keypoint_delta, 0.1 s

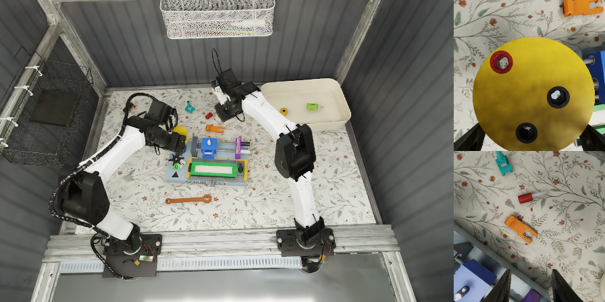R -28 803 640, -26 88 41, 84 0 54, 43. L -231 825 516, 11 93 36, 96 -1 -26, 90. Camera 959, -2 86 50, 100 3 0

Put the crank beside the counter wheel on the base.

R501499500495499498503499503 L499500499461500510539500488
